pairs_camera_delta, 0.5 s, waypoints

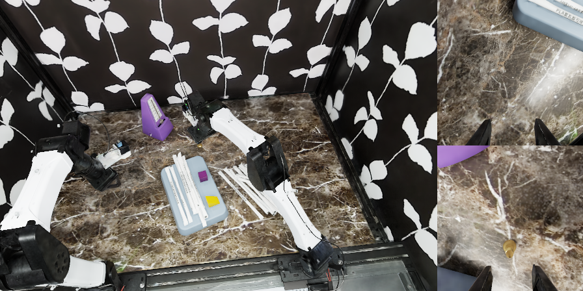R -75 -38 1007, -22 27 94, 78 -52 33, 40. L -335 107 805, 21 41 89, 72 55 -42, 43. Camera 879, -3 -57 -82

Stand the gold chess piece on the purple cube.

R: position x=-5 y=+21 z=+39 rotation rx=-1.9 ry=+1.4 rz=-0.3 grip=-1 | L: grip=+1
